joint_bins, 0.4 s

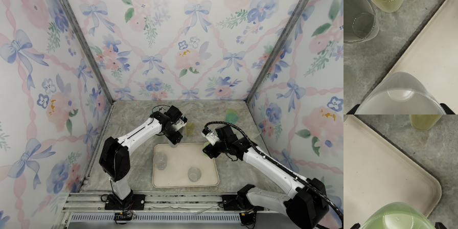R joints 29 67 49 -40 -6 -11, 251 -146 133, 41 35 -85, 66 -75 0, 71. L joints -38 101 88 -57 4 12, 312 49 145, 21 -26 -94, -77 -64 1, 76. Camera -123 58 873, 64 1 -77, 1 -100 0

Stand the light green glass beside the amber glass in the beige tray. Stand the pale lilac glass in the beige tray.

143 107 101 137 139 146 85 117 122 103 147 122 113 97
